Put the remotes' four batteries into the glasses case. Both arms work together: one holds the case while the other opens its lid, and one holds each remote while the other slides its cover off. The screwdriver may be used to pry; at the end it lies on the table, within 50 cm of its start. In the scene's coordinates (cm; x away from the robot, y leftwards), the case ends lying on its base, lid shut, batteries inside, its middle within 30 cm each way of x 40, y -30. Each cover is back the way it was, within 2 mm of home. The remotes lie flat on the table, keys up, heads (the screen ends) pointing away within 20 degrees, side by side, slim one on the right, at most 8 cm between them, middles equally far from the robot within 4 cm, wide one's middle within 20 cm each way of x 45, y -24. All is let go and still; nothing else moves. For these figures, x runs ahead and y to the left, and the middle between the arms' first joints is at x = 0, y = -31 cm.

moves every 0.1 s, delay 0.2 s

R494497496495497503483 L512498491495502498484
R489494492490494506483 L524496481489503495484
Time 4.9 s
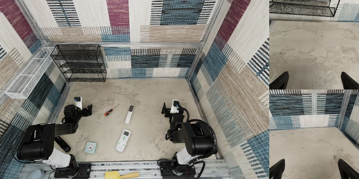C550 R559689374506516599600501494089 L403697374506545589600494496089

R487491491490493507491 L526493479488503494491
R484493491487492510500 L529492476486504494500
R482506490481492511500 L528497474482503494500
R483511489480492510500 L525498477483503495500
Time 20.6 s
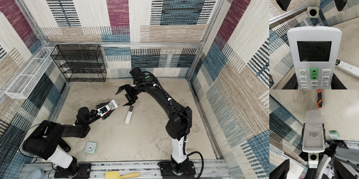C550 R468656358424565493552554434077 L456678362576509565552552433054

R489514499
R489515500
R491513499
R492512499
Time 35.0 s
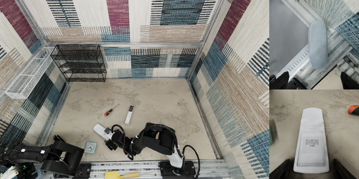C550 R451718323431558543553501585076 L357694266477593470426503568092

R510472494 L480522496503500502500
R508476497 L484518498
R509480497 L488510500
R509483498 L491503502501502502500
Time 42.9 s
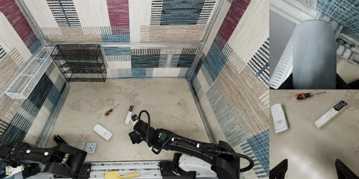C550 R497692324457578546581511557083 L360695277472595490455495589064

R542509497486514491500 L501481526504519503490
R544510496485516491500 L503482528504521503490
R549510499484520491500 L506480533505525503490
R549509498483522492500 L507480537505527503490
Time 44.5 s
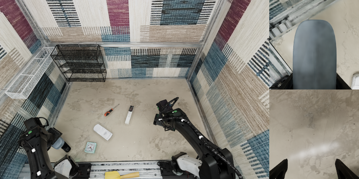C550 R543693336502597525593507464083 L379687311482595525557490582064

R506508481489503499500 L519488539505526505490
R504507482490501499500 L520487541506526505490
R504507483490501499500 L522487541507526505490
R504507483490501499500 L524488541507526504490
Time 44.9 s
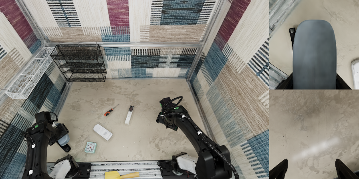C550 R545693336504598521591506458083 L387688318489596526578492562064

R504506485491501499500 L528487540507526504490
R504504489494501499500 L530488540507526504490
R503502493496500499500 L534489538508526503490
R502501496 L536490536508525503490
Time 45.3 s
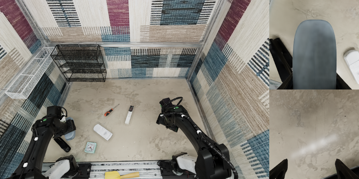C550 R545695333504599515590502457083 L397688326496596528593493537064

L524489529508517502490
L526489528508517502490
L530490528508518502490
L529490525508516501490
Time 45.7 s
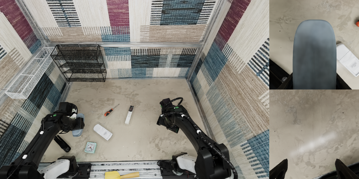C550 R546695332505599512590501457083 L406689331501596528599495515064

L533491524508517501490
L536491524508517500490
L533491523507516500490
L538491523508517499490
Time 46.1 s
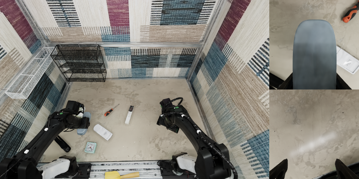C550 R546695332505599512590501457083 L417691335506596528600496492064

L541491522508517499490
L540491521508516499490
L544492520508517499490
L544493521508516498490
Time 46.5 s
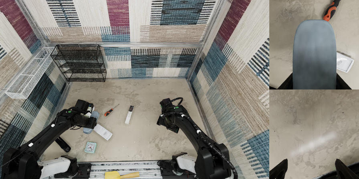C550 R546695332505599512590501457083 L428692336510596526596497474064

L546493521508516498490
L549493520508516498490
L550493520508516498490
L552493519508516498490
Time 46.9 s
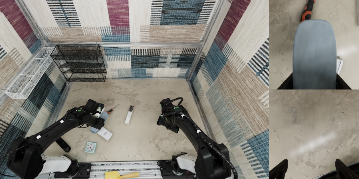C550 R546695332505599512590501457083 L440694338514596524590498457064

L540492518507511497490
L540493516507510497490
L543494514507510497490
L551496514507512497490
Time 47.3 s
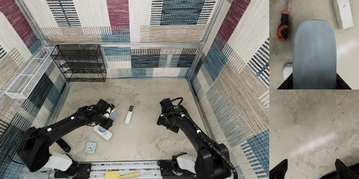C550 R546695332505599513590501457083 L450696339517596523584499446064

L544495512506510496490
L543495512506509496490
L545496510506508496490
L552498509506509496490
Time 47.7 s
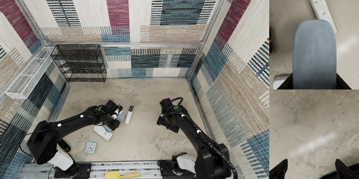C550 R546695332505599513590501457083 L463698340518596521577500436064

L545497507506508495490
L544497506505506495490
L545498505505506495490
L552500505505506495490
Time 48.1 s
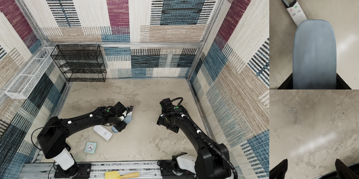C550 R546695332505599513590501457083 L474701338520596520570500428064

L545498503505505495490
L543499503504504495490
L539499505504502495490
L540501505504502495490
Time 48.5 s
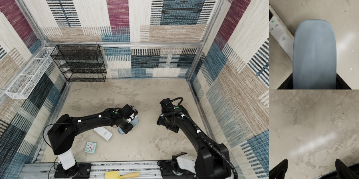C550 R546695332505599513590501457083 L484704336522596519564500423064

L537501504504502495490
L531498503504501495490
L524499506504500494490
L519500508504499494490
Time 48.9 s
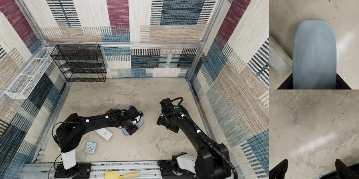C550 R546695332505599513590501457083 L491707335522596518561501421064

L517502509504498495490
L515504507503498495490
L513506505503499496490
L513505505503499496490
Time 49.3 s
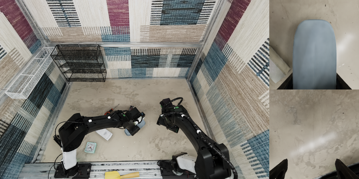C550 R546695332505599513590501457083 L493709336524595519561501421064

L512507503502499497490
L510507502502499497490
L509505502502499497490
L508502502502499497490
